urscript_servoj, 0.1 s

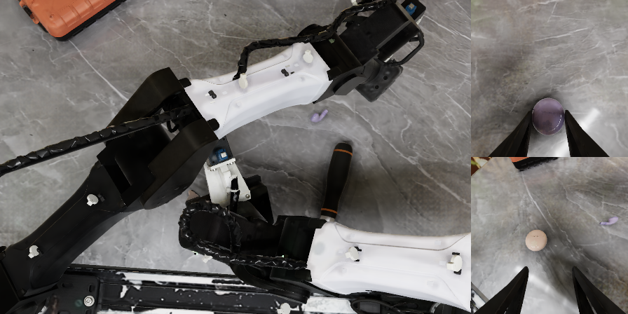R joints 76 95 45 -3 28 43, 164 45 59, 58 39 -71, 44 -89 -13, 62. L joints -54 149 125 -30 -6 -8, 396 -199 28, 44 -42 -80, -69 -72 0, 48. Camera -6 5 803, 29 2 -96, 6 -100 0
servoj([1.3195, 1.6655, 0.7826, -0.0604, 0.4893, 0.7534]) # right
rq_move(90) # right
servoj([-0.9400, 2.5985, 2.1898, -0.5192, -0.0972, -0.1400]) # left
rq_move(125) # left

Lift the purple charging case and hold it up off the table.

rq_move(88) # right
servoj([-0.9377, 2.5997, 2.1508, -0.4844, -0.1035, -0.1438]) # left
rq_move(239) # left
